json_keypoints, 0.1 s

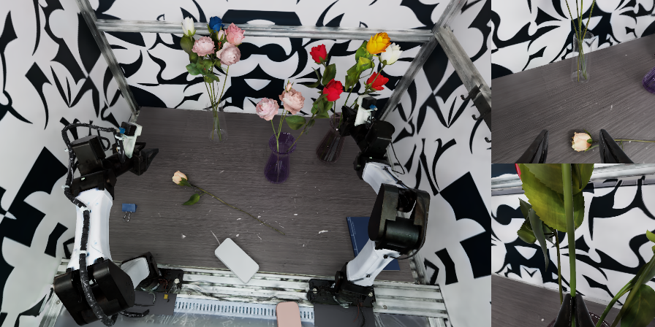R 541 -307 271, 95 32 -1, 32 -95 -3, 2. L 337 325 263, 82 -39 -42, -43 -90 1, 46. Camera -121 -2 928, 54 3 -84, 6 -100 1
{"right": {"points": [427.4, -345.2, 272.4, 537.5, -296.1, 271.8, 544.6, -317.2, 271.1]}, "left": {"points": [239.5, 372.4, 313.5, 323.2, 295.5, 262.8, 351.7, 355.2, 262.4]}}

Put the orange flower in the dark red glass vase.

{"right": {"points": [425.5, -344.0, 259.4, 536.0, -296.1, 257.3, 542.4, -315.1, 256.8]}, "left": {"points": [239.5, 372.3, 313.5, 323.2, 295.4, 262.7, 351.7, 355.2, 262.3]}}
